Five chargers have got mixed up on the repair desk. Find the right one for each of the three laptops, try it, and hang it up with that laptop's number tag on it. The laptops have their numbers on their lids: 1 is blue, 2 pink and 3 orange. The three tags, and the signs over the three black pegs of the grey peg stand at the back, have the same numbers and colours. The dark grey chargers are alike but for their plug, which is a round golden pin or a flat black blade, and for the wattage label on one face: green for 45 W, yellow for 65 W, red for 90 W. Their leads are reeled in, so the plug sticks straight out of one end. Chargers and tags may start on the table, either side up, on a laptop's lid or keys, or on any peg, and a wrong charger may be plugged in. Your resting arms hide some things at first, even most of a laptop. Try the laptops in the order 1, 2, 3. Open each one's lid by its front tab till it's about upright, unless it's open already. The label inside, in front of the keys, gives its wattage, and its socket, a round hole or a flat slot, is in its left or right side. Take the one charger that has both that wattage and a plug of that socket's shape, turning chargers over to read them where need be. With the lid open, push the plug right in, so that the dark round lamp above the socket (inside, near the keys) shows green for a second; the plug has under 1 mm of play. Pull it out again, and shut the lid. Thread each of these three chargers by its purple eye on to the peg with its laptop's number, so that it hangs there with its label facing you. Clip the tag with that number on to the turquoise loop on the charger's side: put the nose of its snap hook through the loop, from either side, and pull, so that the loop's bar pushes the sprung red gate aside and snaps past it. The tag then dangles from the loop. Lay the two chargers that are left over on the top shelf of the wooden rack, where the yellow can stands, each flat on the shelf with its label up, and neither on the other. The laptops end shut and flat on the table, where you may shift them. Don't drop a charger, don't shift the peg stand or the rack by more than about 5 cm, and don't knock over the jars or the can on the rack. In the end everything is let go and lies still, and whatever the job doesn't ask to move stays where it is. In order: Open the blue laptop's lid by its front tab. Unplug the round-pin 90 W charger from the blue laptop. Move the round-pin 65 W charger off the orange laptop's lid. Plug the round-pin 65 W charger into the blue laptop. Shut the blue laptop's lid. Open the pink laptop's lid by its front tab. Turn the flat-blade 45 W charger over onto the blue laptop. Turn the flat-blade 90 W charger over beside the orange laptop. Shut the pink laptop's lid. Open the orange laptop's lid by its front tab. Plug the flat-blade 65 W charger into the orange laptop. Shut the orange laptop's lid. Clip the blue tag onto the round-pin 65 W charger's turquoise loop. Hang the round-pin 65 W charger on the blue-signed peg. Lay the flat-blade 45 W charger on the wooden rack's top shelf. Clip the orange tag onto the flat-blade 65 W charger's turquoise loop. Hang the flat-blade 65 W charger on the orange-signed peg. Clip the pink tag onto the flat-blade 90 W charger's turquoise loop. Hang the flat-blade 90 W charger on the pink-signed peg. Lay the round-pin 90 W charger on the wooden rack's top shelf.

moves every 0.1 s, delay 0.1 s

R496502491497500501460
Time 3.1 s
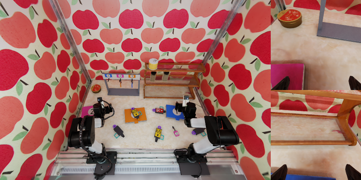C550 R601696384514538591599487490095 L430703377496552586599492509095

R491505481495501502460
R487507468492502504475
R484510461490502505500
R485514457487504506500
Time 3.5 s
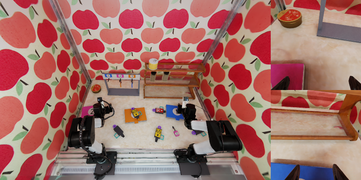C550 R598697378512542590599489491053 L430703377496552586599492509095

R487518455485505506500
R488522452484506506500
R489524450483506506500
R491525451482507505500
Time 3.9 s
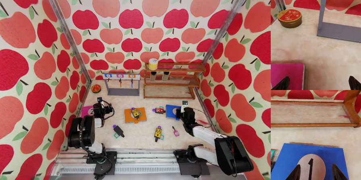C550 R592697366510550586600495492052 L430703377496552586599492509095

R494523455483507504500
R497522460484507503500
R500520465486507502500
R501518470489506501500
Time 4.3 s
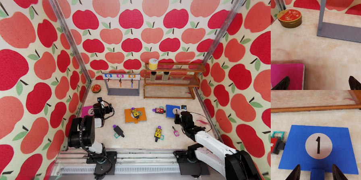C550 R587701355508561579600499491052 L430703377496552586599492509095

R503514479492505500500
R503511483494505499500
R503508485494504499500
R502506486495503499500
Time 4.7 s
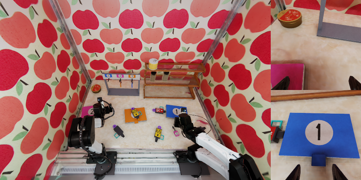C550 R586704349508567574599500489052 L430703377496552586599492509095

R502504487496504500500
R501503488497504500500
R501503489497503500500
R502502491498503499500
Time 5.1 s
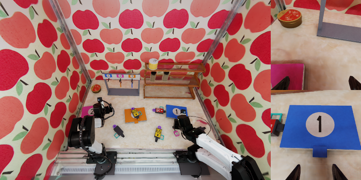C550 R585706345508570571599501488052 L430703377496552586599492509095

R504501494499503499500
R504501496499503499500
R504500498500503498500
R504500498500502498500
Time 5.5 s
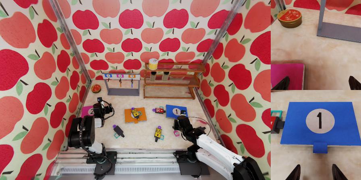C550 R585706344508571570599501487052 L430703377496552586599492509095

R504499499
R504500499
R504500499
R502499500
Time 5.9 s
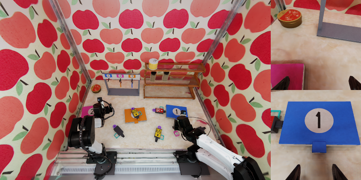C550 R585706343509571570599500486052 L430703377496552586599492509095

R501499500
hold
hold
hold
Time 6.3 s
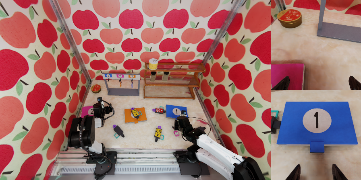C550 R586706343511571570599499485052 L430703377496552586599492509095

hold
R503505507
R506509512500501500500
R505509513
R501511512
R498508513502497502500
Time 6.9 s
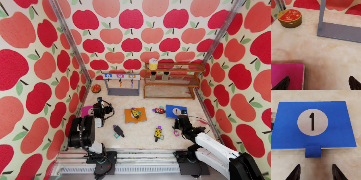C550 R588709345514572567598497482052 L430703377496552586599492509095

R498506514504497502500
R498506513503497502500
R498505511503497502500
R497504511503497502500
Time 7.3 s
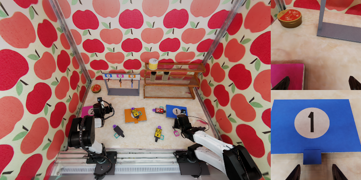C550 R589712348514572568598498483052 L430703377496552586599492509095

R498505510502497502500
R498506509501497502500
R498504507501498502500
R497501505502498502500
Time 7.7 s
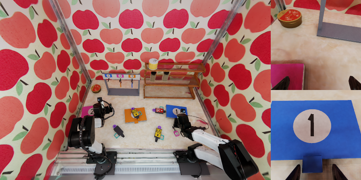C550 R589713350513572569598498483052 L430703377496552586599492509095

R497500503502498501500
R497500502
R498501501
R499502500
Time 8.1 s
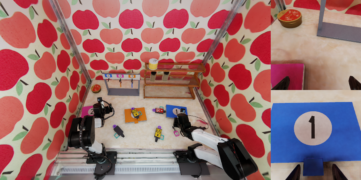C550 R589713351513571570598499483052 L430703377496552586599492509095

R499502500
R498502500
hold
hold
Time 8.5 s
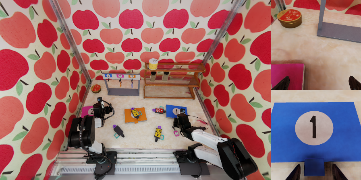C550 R588713351512570570599499484052 L430703377496552586599492509095

hold
hold
hold
R501500499500500500495
R501500499500500500495
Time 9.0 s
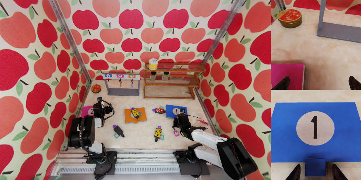C550 R588713351511570570599499485051 L430703377496552586599492509095

R501500500500500500494
R500499500500500500494
R500499501500500500494
R500499501500500500494
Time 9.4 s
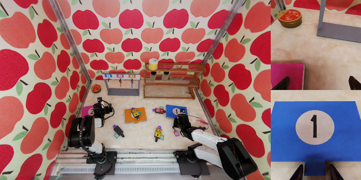C550 R588714351511571570599499485042 L430703377496552586599492509095

R500499501500500500494
R500499501500500500494
R500499501500500500494
R500499501500500501494
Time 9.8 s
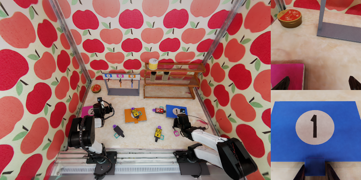C550 R588714351511571570599500485033 L430703377496552586599492509095

R501499500500501500494
R502499500500501500494
R502499500500501499495
R502499500500501499495
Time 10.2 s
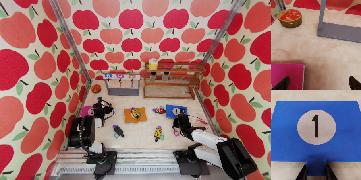C550 R587714351510571570599500486030 L430703377496552586599492509095

R502499500500501499507
R502499500
R502499500
R502499500
